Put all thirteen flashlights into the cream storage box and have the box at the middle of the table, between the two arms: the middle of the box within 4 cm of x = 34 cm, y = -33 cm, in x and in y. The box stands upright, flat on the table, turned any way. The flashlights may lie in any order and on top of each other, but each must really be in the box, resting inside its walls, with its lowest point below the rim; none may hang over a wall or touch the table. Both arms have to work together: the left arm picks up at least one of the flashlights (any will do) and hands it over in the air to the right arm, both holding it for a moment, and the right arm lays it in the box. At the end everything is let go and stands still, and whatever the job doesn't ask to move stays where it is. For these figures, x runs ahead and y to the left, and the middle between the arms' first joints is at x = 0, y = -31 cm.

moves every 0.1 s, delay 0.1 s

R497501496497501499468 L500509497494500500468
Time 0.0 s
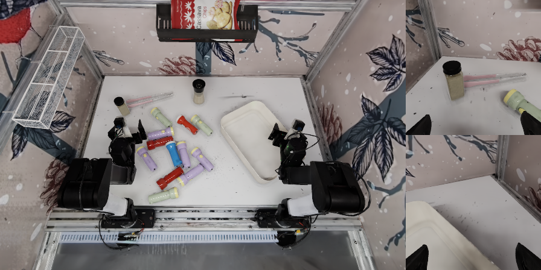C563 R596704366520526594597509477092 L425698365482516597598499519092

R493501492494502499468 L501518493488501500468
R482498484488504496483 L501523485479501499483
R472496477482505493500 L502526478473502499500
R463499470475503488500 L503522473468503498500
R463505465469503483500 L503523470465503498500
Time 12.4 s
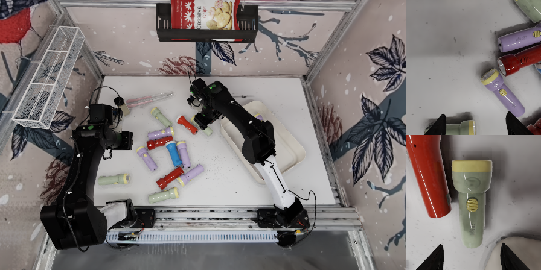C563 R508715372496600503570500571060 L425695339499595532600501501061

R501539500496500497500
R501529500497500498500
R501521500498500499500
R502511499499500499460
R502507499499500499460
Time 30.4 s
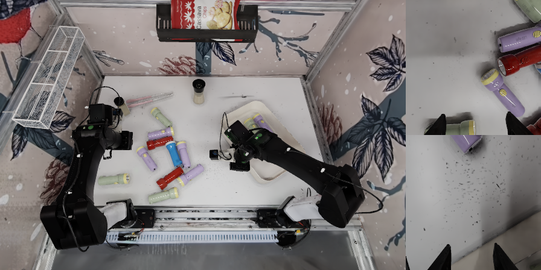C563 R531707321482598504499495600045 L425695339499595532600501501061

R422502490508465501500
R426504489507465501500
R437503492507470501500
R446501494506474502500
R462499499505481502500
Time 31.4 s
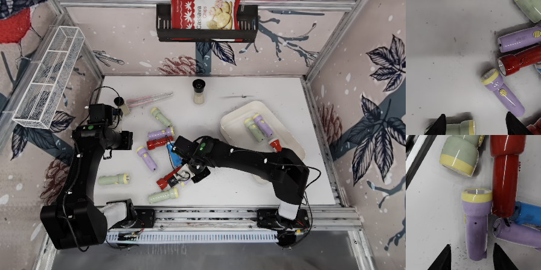C563 R493711312481598499441490580045 L425695339499595532600501501061

R496497505
R496497505
R497497505
R499498504
R500500503
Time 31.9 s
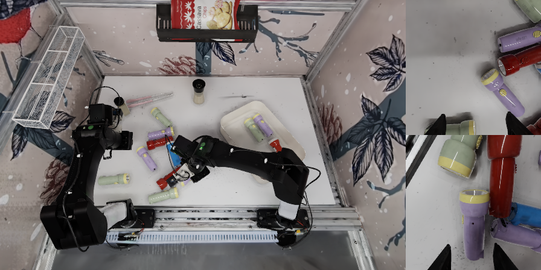C563 R492710313480598499441488580045 L425695339499595532600501501061

R501501502
hold
hold
hold
hold
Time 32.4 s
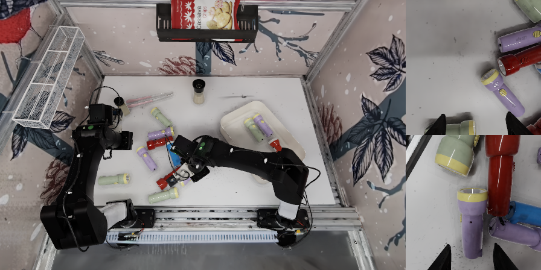C563 R492710313480598501441487580045 L425695339499595532600501501061

R496505502500500502500
R492510505501500503500
R490523507501500504500
R490536508501500504500
R496541506500500502500
R499537505499500500500
R500526503499500500500
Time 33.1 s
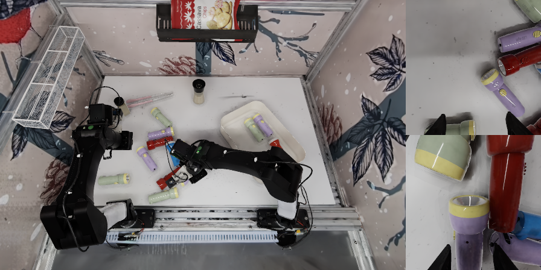C563 R490720314479598501440487579045 L425695339499595532600501501061

R502518501499501500500
R504511501
R504508501
R504506501
R504505501
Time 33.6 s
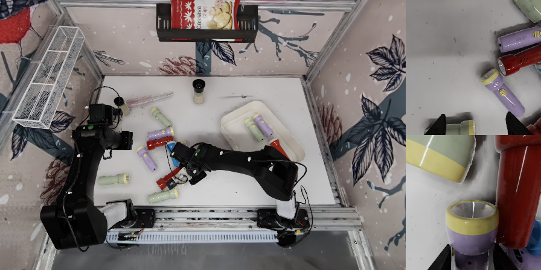C563 R490725314480598501440487579045 L425695339499595532600501501061

R505506500
R505505500
R504505501
R502502501
hold
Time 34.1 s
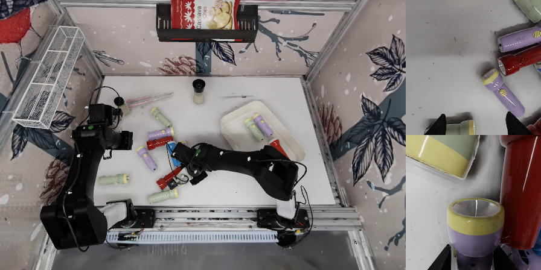C563 R491726315480598501440487579045 L425695339499595532600501501061

hold
hold
hold
hold
R500500499499500500471
R500500499499500500471
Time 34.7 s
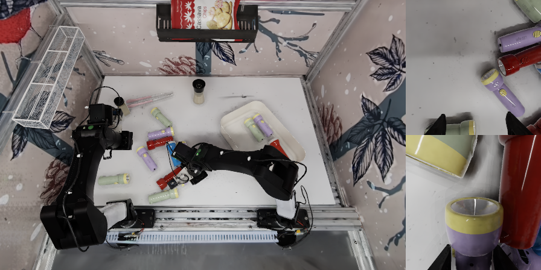C563 R491726315480598501441487579041 L425695339499595532600501501061

R500500499499500500479
R500500499500500500479
R500500499500500500479
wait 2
R502491499499500499490
R503482498
R510459502498504498490
R516436508498509497490
R532428526498524499490
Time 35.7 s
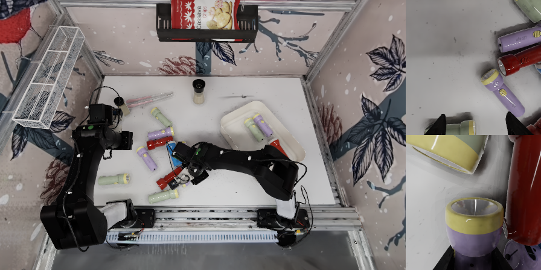C563 R493724314484599498441492580037 L425695339499595532600501501061

R549430540498537500490
R566450549497547499490
R571466552497552498490
R570477552497554498490
R571482550497555498490
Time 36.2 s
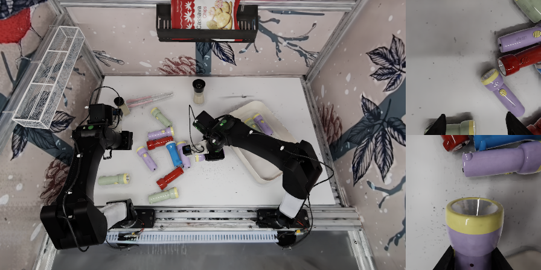C563 R512706333484599502488496599037 L425695339499595532600501501061

R571482552499556499490
R571481553500556500490
R567485559504555502490
R564489565507555503490
R550512561509546504490
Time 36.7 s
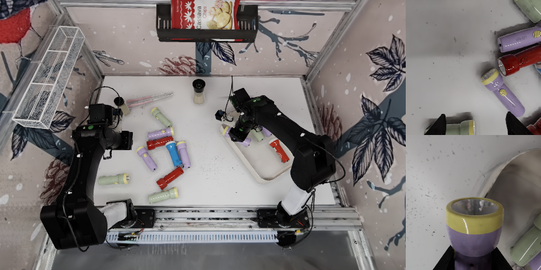C563 R541704354487599506558503582037 L425695339499595532600501501061

R537535556510537504490
R520548535507522501490
R508549518505512499490
R502533510504505498490
R502519508504503498490
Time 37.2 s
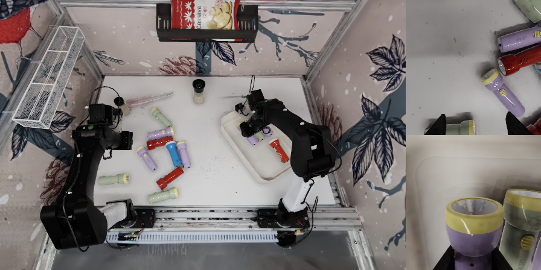C563 R555723364489599509584505554037 L425695339499595532600501501061

R502506509505502498490
R503500506504501498490
R503498505503501497514
R503496506503501497508
R503496506503501497506
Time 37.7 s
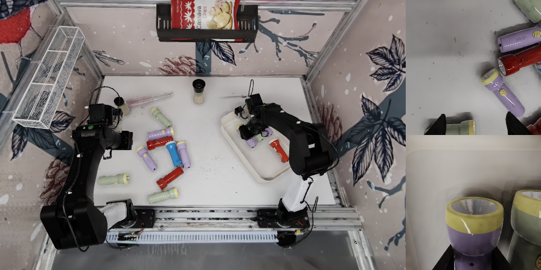C563 R555725364489599510585505553043 L425695339499595532600501501061

R503496506503501497500
R503496506503501497500
R503496506503501497500
R502496506503501498500
R501496505503500499500
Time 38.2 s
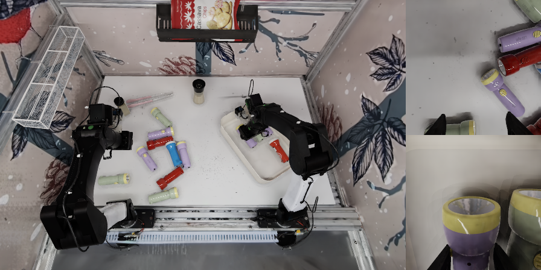C563 R555726364490599510585503553045 L425695339499595532600501501061

R499496505
R499496504
R499496503
R499496503
R499497502
